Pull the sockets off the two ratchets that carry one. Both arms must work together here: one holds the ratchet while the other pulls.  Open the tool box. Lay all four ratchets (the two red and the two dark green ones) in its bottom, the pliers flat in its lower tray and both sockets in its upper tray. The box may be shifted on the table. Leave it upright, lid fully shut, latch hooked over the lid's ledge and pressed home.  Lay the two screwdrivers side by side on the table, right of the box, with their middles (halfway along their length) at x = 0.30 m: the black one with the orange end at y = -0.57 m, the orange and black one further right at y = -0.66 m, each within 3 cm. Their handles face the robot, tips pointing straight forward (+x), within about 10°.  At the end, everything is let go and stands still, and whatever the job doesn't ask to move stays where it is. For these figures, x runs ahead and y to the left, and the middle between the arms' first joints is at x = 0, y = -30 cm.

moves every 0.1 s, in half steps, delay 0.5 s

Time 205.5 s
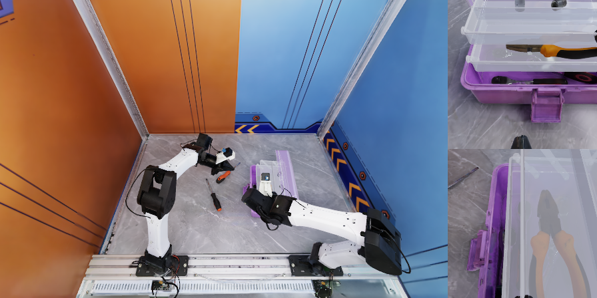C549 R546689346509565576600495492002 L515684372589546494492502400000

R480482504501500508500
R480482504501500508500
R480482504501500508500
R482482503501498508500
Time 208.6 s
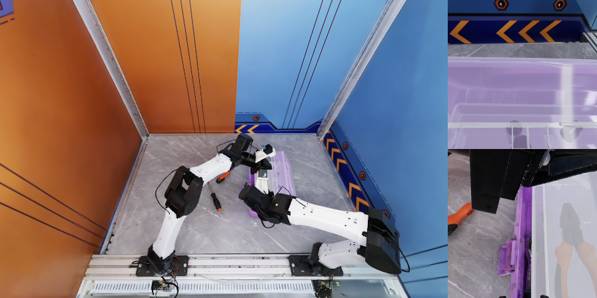C549 R538683347500563578600507494023 L560675368593534488489497401000

R563504393496518470500 L495486518511494493500
R571500397498520470500 L474498520511494491500
R575510442503522468500 L459516517509494487500
R578520484507522464500 L446514520511496485500
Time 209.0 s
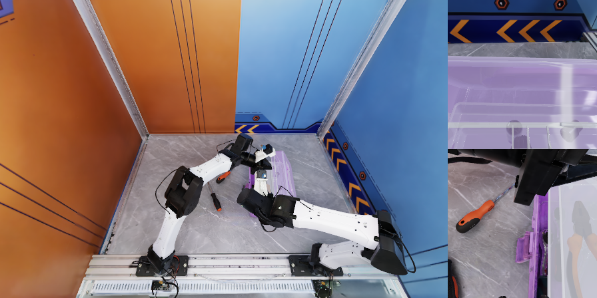C549 R534675339493563577599511500023 L560675368593534488489497401000

R577528514509520463500 L450494520516496477500
R567524519511516463500 L461474517522500472500
R559522519511512465500 L463478513522500474500
R555522518511510465500 L461490513518500477500
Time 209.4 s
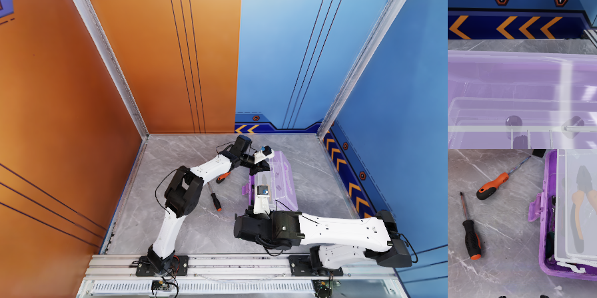C549 R531671319489567574599515502023 L558680368593535488490495401000

R551520518511508467500 L463504513514498481500
R551520518511508467500 L465518513509496485500
R551520518511508467500 L473530512505494488500
R551520518511508467500 L481540511503494492500
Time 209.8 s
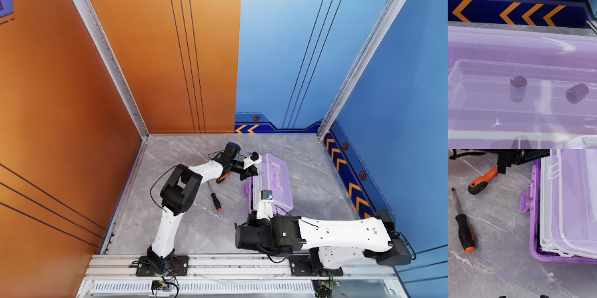C549 R534671316493568573599513497023 L549690370595530489491494401000

R551520518511506465500 L487548511500496494500
R551520518511506465500 L493548507500496494500
R551520518511506465500 L499522508505498492500
R551520518511506465500 L503500508511498491500
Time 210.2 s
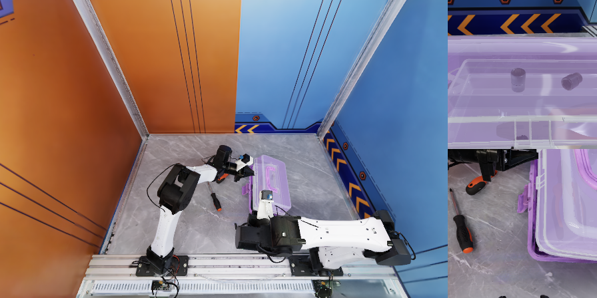C549 R534671316494568573599513496023 L542691371597521490489501401000

R551520518511506465500 L499500510509498493500
R551520518511506465500 L491500509506496495500
R547520516509506469500 L481498511504496496500
R541518511506506472500 L473498512
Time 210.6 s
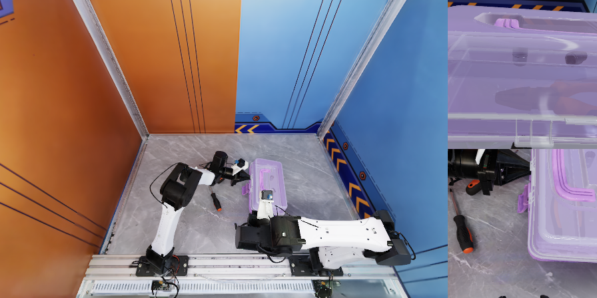C549 R534671316494568573599514496023 L539701371598519490491497400000

R532512507504504480500 L460486501
R526510504501502486500 L447476486
R522508504501502488500 L441444483509500513500
R522508502501502488500 L440406493516502523500
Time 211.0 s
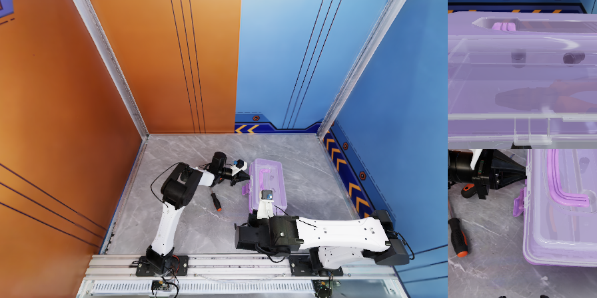C549 R535671318498566575599509495023 L538701371598517490490500401000

R522508502501502488500 L446386504521502534500
R522508502501502488500 L447394506519502542500
R520510502501502488500 L450436498511500543500
R520510502501502488500 L453470488502498544500
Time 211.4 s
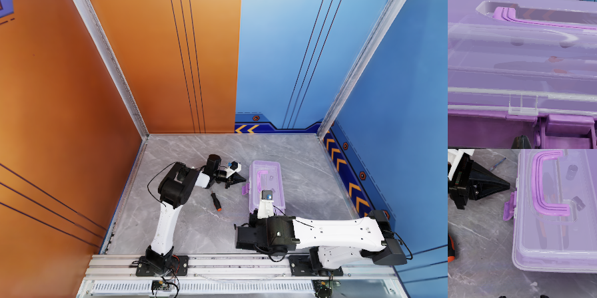C549 R537672319502565576600505494023 L532705370598518491492495400000

R520510502499502488500 L463494485499498534500
R520510500499502488500 L477494488502498522500
R520510500499502488500 L486486495507500513500
R520510500499500488500 L492478503511498507500
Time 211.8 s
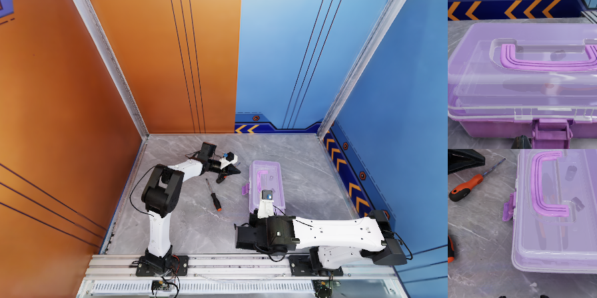C549 R537672319502565576600504494023 L524689371596528492491502400000

R520510500499500488500 L495472510514498505500
R520510500499500490500 L497470512514498503500
R520510500499500488500 L497470512514498503500
R520510500499500490500 L499468514514498503500
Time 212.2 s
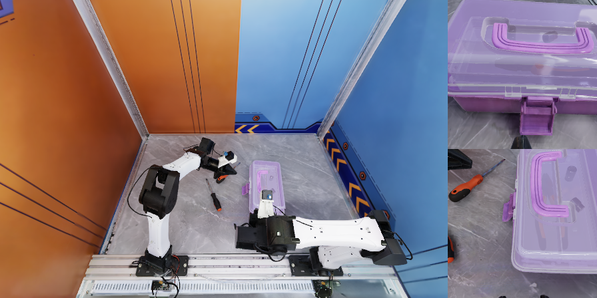C549 R537672319502565576600504494023 L518688369590543490490496401000

R520510500499500490500 L499468514516498503500
R520510500499500490500 L499468516516498501500
R520508500499502490500 L499468514516498501500
R518508499499500490500 L499468514514498501500
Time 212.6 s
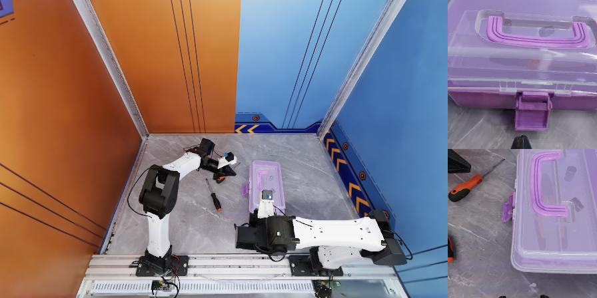C549 R537672319502565576600504494023 L518689368589544489490495401000

R518506501501500490500 L499468514514498501500
R516506501501500492500 L499468514514498501500
R516506501501502492500 L499468514514498501500
R514504501501502492500 L499468514516498501500
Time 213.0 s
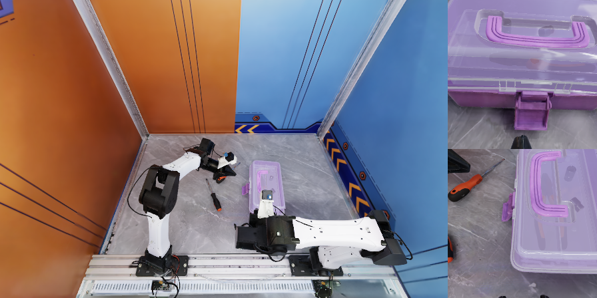C549 R538672319503565576600504494023 L518689368589545489490495401000

R514504501501500492500 L499472512514498501500
R514504501501500492500 L499478508510498501500
R514504501501500492500 L500486506508498503500
R514504501501500492500 L500488506506498502500
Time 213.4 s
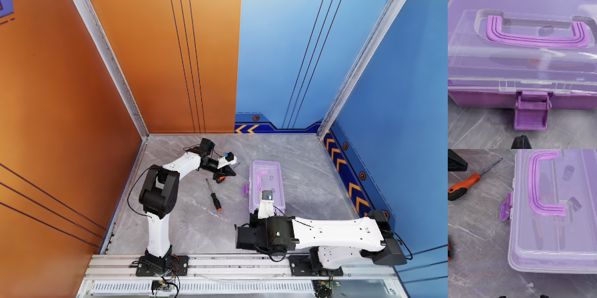C549 R538673319503565576600503494023 L517689368589545489490495401000

R514504501501502492500 L500488506506498500500
R512502501500502494500 L502486506506498500500
R510502501 L500486506506498500500
R506502500 L500488506506498500500
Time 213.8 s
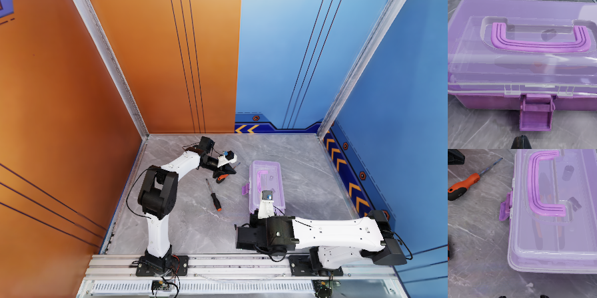C549 R538673319503565576600503494023 L517686369589545491490498400000

R506502500 L502486506506500500500
R506502500 L502486506506500500500
R506502500 L458480493506488502514
R506502500 L413476479504476504506
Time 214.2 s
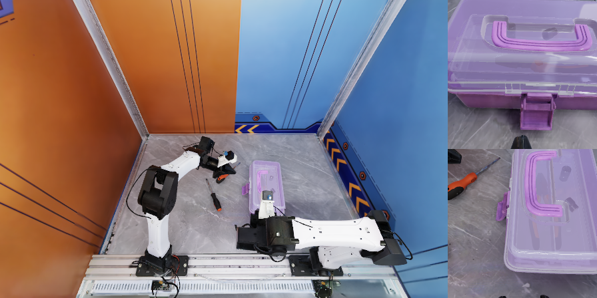C549 R539673319504564576600501494023 L517686369588546491491499400000

R486508543491510509505 L378472468504468506500
R467512584484518521505 L370468469504464506500
R445518614475524532508 L376476468501466508505
R414518615471518542505 L377490460495466510505
R394514614470512550507 L377496456493468509505
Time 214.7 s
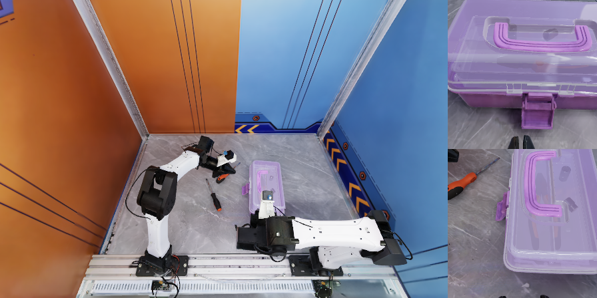C549 R539673319505564576600500493023 L515685369588546493493499400006

R390512616472512554505 L375498454491468509500
R390510616471512556508 L377498452491468509500
R390508616473512556505 L378498448489470509500
R392508616473514556507 L380500444487470509500
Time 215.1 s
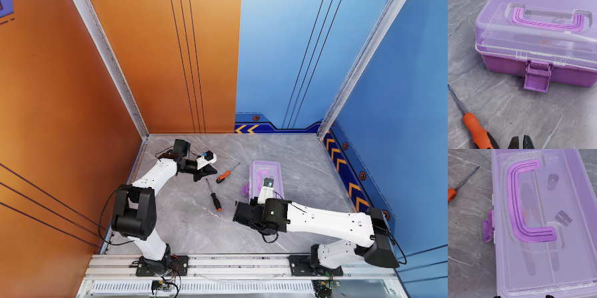C549 R542675330514568572598503479030 L495678365588547511511503401004

R394506616473514556505 L382500442487472509500
R397518602473516556507 L390498443487474507505
R403532586474516554500 L398492446491478507505
R408558547474514548500 L421490456494484505500
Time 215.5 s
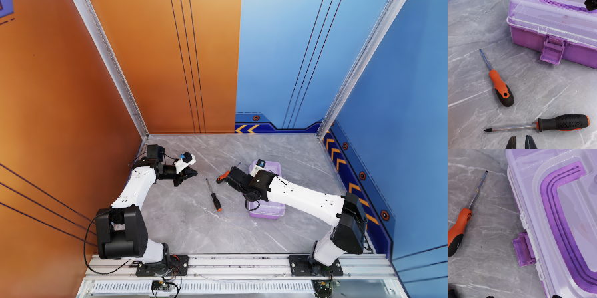C549 R531680353510580559590518460040 L471673360581550531534504406006

R408576523477512542500 L441490461494490505500
R417570507483508537500 L474498472494498502500
R421554508489508535500 L493502481492502499500
R435522509495504532500 L505508488492504499500
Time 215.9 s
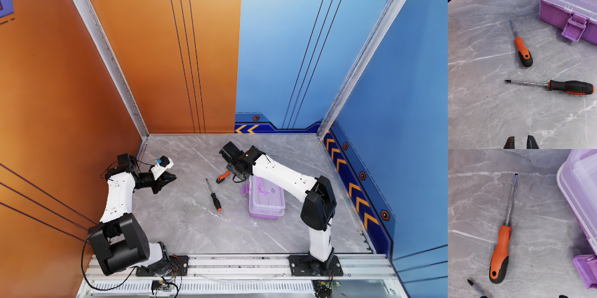C549 R519684374499587550578531446048 L449671354571554545552502415010

R447506506498500526500 L505508492492504499500
R458500503500496520500 L502508496494502500500
R462502499499496516500 L502508496494502498500
R466502497499494514500 L502508496494502498500
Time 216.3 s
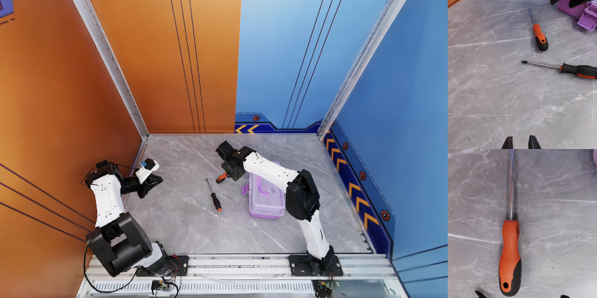C549 R512697378493592539569533435049 L438668349565555552559505419011

R468500499499494514500 L502508496492502497500
R468500499499494512500 L502508496492500497500
R468500497499494512500 L502508498492500497500
R468500497499494512500 L502508498492500497500
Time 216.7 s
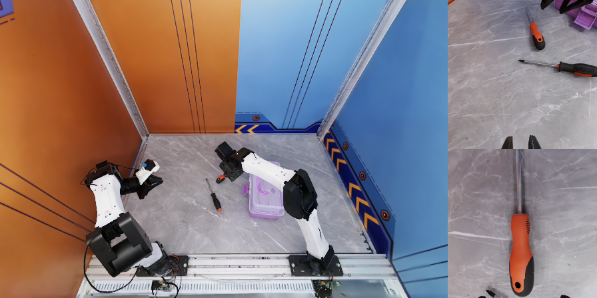C549 R509699379489591539564537433049 L439668349566556551558505419011

R468500497499494512500 L502508498492500497500
R468500497499494512500 L502508498492500497500
R468500497499494512500 L502508498492500497500
R472500498499494510500 L502508498492500497500
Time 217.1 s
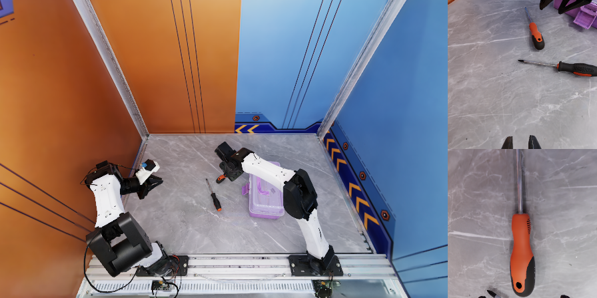C549 R509699379488591539564537433049 L439668349566556550558505419011

R478502498499496508500 L502508498494500498500
R488502501 L500506498
R494502502
R496502502
R496502502
hold
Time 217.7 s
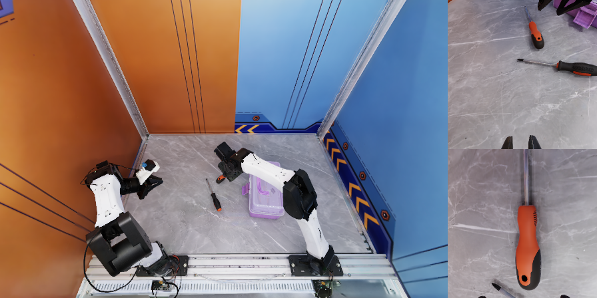C549 R506699379485591539563539433049 L439669348566556550558505418011

hold
hold
hold
hold
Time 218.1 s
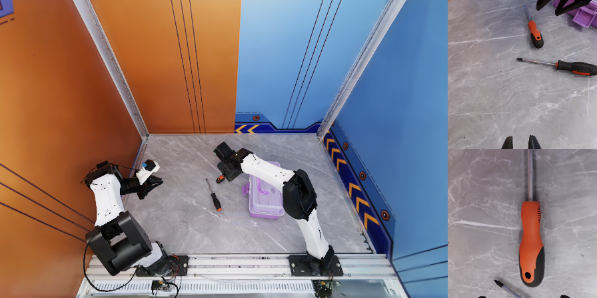C549 R505699379483591539563540434049 L439669348566556549558504418011

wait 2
R500496502
R500496502
R494522505494496496500
R489550507489492489500
R487564511487490487500
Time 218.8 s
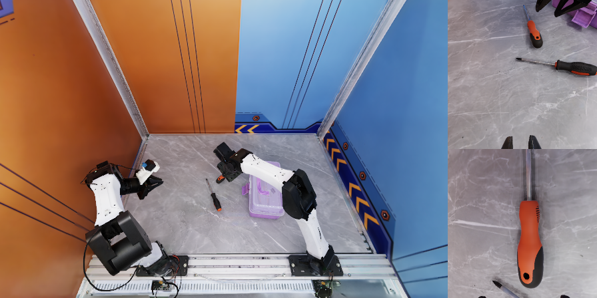C549 R505700379483591538563540434049 L439669348566556549558503418011

R494566505487490485500
R498550502491492489500
R494532505496494494500
R493520507
R491516509
R493512509
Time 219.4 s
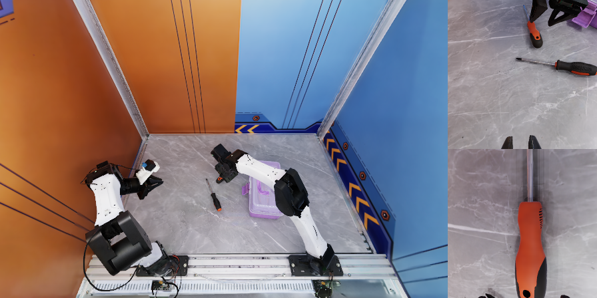C549 R503708380485593534566535433049 L439669348566556549558503418011

R493506509
R493502509
R493500509
R495502508
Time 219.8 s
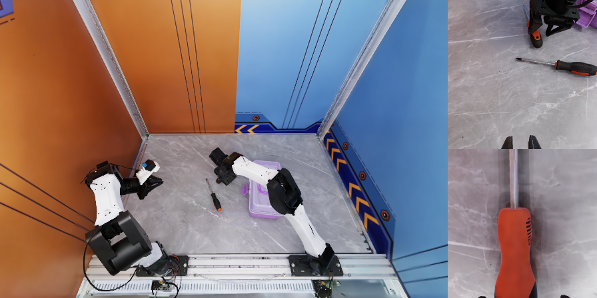C549 R502716381489595530568529433049 L439669348566556549558503418011

R495506508
R498508506
R498512504
R500516504
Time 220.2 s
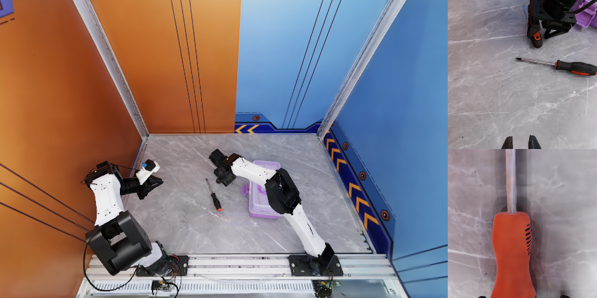C549 R502719381489595530568529433049 L439669348566556549558503418011

R500522504
R500522502500496498494
R500522502500496498494
R502522502498498498488
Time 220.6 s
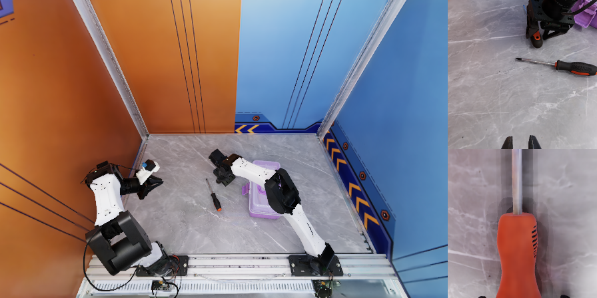C549 R501719382488594531568531433049 L439669348566556549558503418011

R504520498498498496488
R506520496498498496488
R506518496498498496488
R506516496498498496488
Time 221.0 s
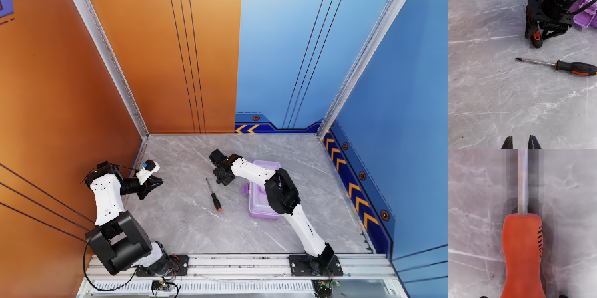C549 R500719382487594532568532434046 L439669348566556549558503418011

R506516496496498496488
R506516495496498496494
R506516495496498496494
R506516495496498496494
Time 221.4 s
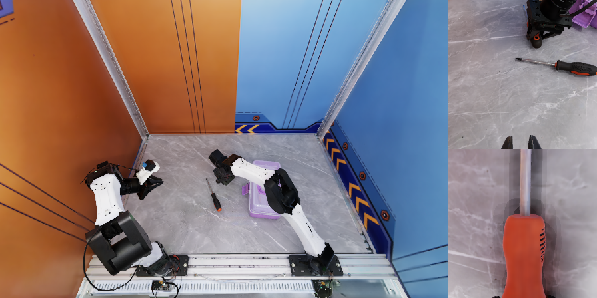C549 R500720383486594532568532434031 L439669348566556549558503418011

R508516495496498496504
R517480487
R526442478
R537404469499498492500
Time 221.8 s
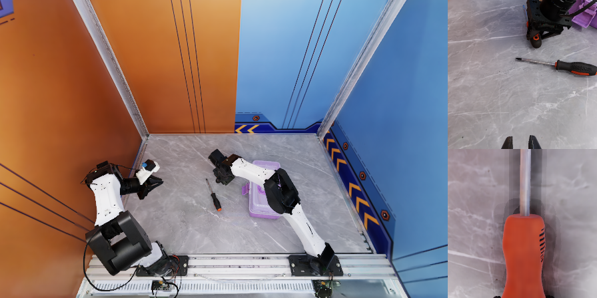C549 R500720383486594532568533434030 L439669348566556549558503418011

R547366462503500488500
R557322466513504483500
R562290475524508476500
R578296474528506472500
R597316468529504468500
R636368451519490469500
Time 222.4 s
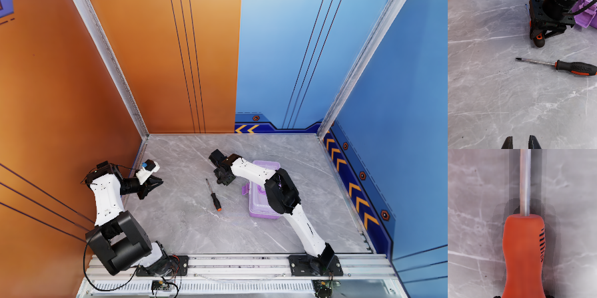C549 R502718380489595529569528433030 L439669348566556549558503418011

R657408444510476473500
R671442442504464474500
R664450457507458483500
R650456460509454489500
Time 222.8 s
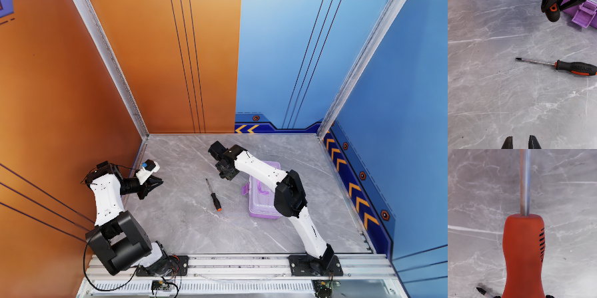C549 R507699378497594535571527434030 L439669348566556549558503418011

R640462455507450491500
R634464455505446490500
R634470451505444490500
R637474449503442488500
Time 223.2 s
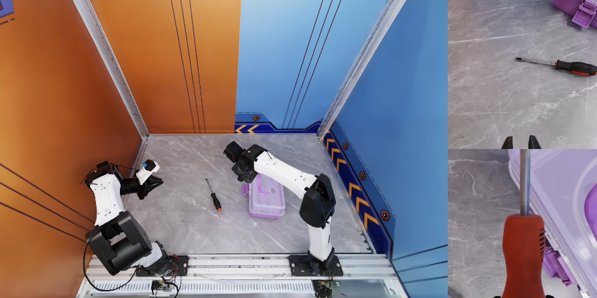C549 R531687366508593536580515443030 L439669348566556549558503418011

R637478443501442488500
R633484445501440486500
R629494440497438484500
R617524443489444487500
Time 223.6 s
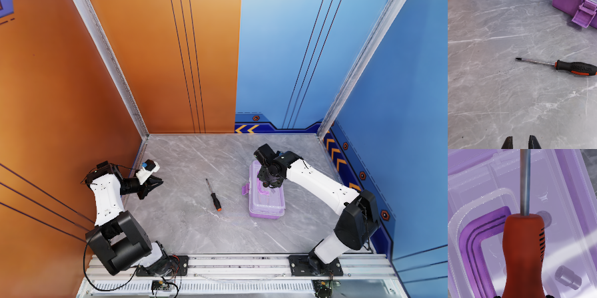C549 R557684358506593535591510459030 L439669348566556549558503418011

R606550450481452490500
R585580463472462496500
R568596473470470500500
R547588486476476502500
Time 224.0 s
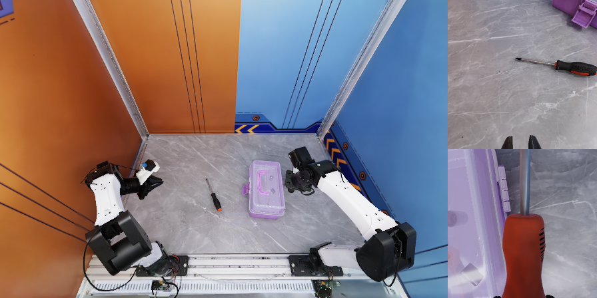C549 R581682351503594535598505478030 L439669348566556549558503418011

R539570493484482503500
R520532502496486502500
R508512503502490500500
R498500500504492500500
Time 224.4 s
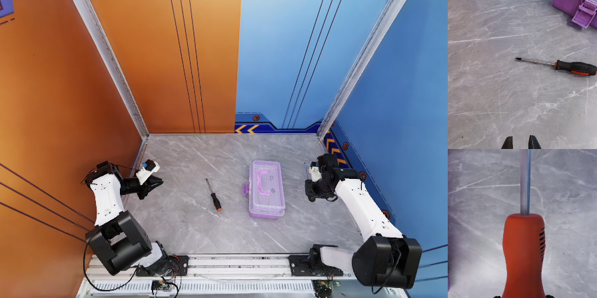C549 R601691344503597523600499492030 L439669348566556549558503418011

R496500494
R495500492
R495500490
R495498490
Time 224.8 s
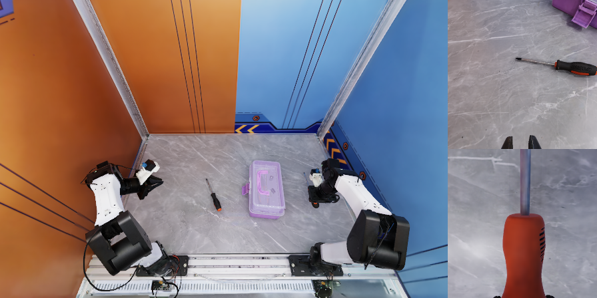C549 R607702343501599512600499499030 L439669348566556549558503418011

R495498490
R495498490
R495498490
R495498490
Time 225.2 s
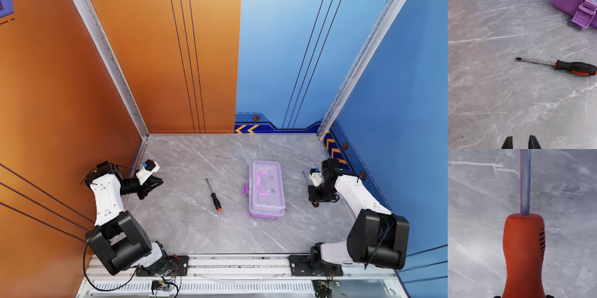C549 R608703343501599513600498501030 L439669348566556549558503418011

R495498492
R496494494
R498494496
R498494496
R498494496
R498494496
R498494496
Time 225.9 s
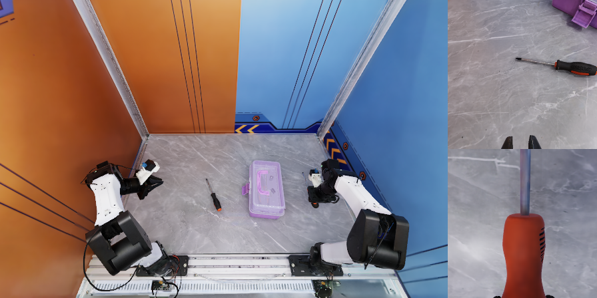C549 R607703343501599513600499502030 L439669348566556549558503418011

R498494496
R498496496
R500498496
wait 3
R500524498
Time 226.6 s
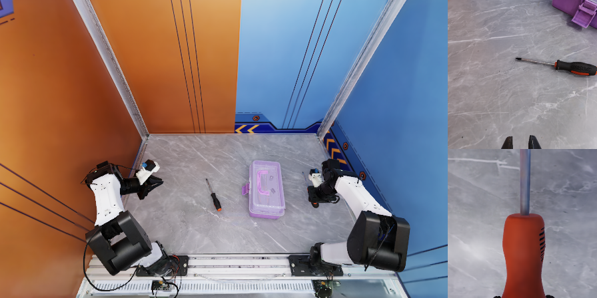C549 R607703343501599514600499502030 L439669348566556549558503418011

R500546496
R502562498
R504564506
R507556517
R506552521
R506542521
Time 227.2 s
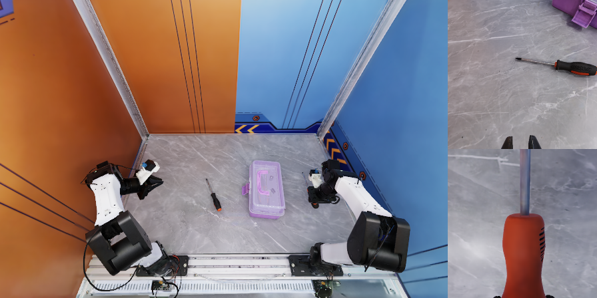C549 R607703342500599514600499502030 L439669348566556549558503418011

R507538519
R505530516
R505526512
R503522512
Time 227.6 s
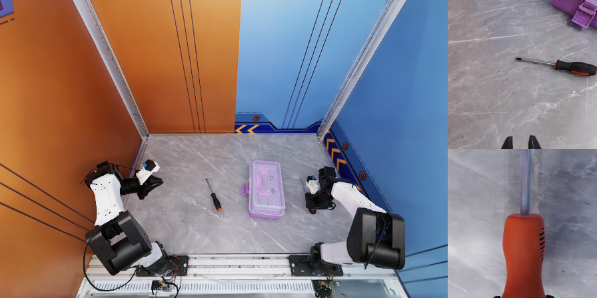C549 R606712339500599511600500502030 L439669348566556549558503418011

R503522508
R504522506
R502520506
R502520504
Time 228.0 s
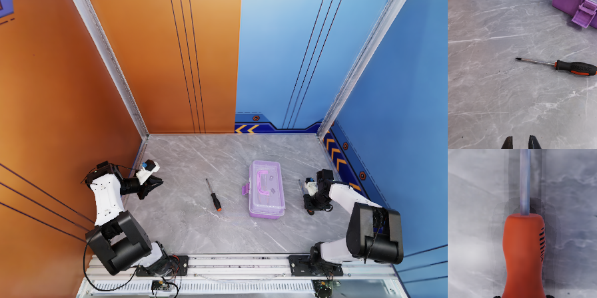C549 R607718340500599513600500502030 L439669348566556549558503418011

R502522504
R502522504498500500520
R502522504498500500520
R502520504498500500513
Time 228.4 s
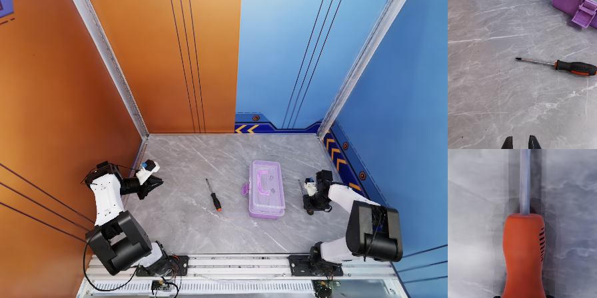C549 R607719341500599514600499502030 L439669348566556549558503418011

R502514502
R502512502
R502512500
R502478498
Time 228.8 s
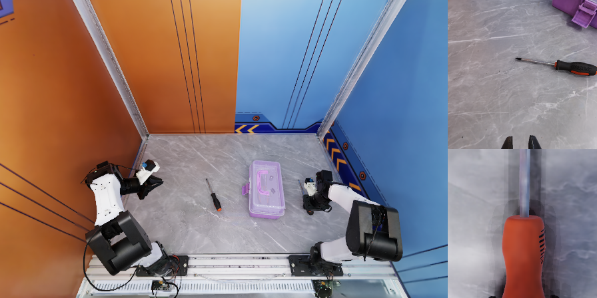C549 R607720341500599514600499502042 L439669348566556549558503418011

R502442498
R486400497504502500500
R472368502512502501500
R451358490516502501500
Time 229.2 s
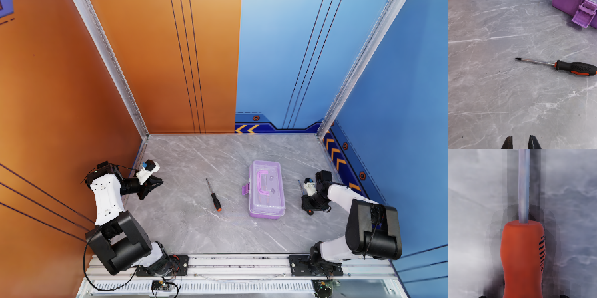C549 R607721342501599515600499502048 L439669348566556549558503418011

R434362479514502503500
R422378474512504505500
R418390477512508503500
R403422486506504502500
